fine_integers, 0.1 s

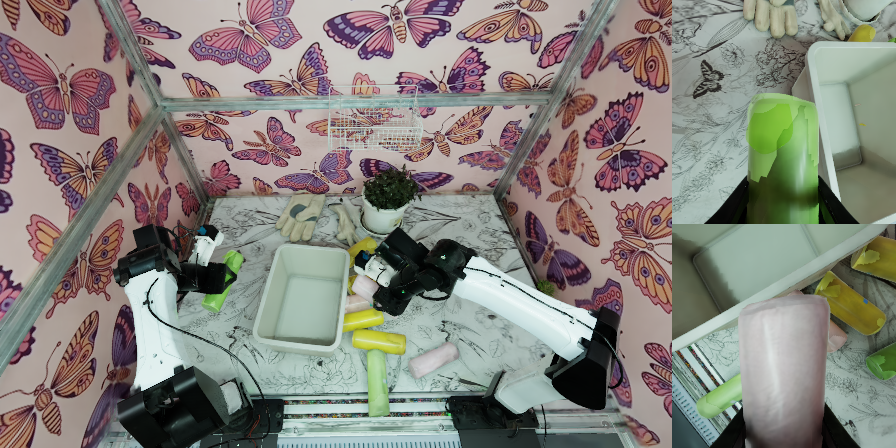R 210 -39 199, 16 33 -93, 81 -58 -6, 40. L 263 341 221, 45 -36 -81, -29 -92 25, 42. Camera -118 72 883, 63 0 -77, -1 -100 -1
21012,-3861,19851,-25727,-13100,-4333,3978,26340,34114,22104,26984,-3053,7329,4159

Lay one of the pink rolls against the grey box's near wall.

20293,3401,21140,-23397,-15423,-3500,1975,26340,34114,22104,26984,-3053,7329,2024
